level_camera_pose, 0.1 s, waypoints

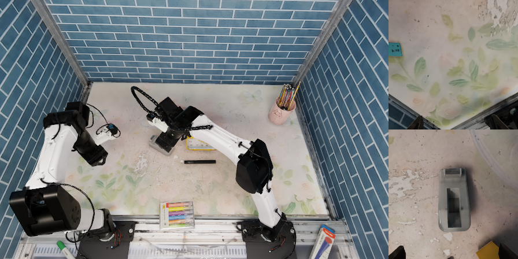R -93 773 434, -35 91 23, 51 -2 86, 87. L -351 749 333, 0 100 0, 76 0 -65, 63. Camera 909, 2 85 52, 100 -2 0
R477693358465591523551498586087 L412687333500600500576500435063

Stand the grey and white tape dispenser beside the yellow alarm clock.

done
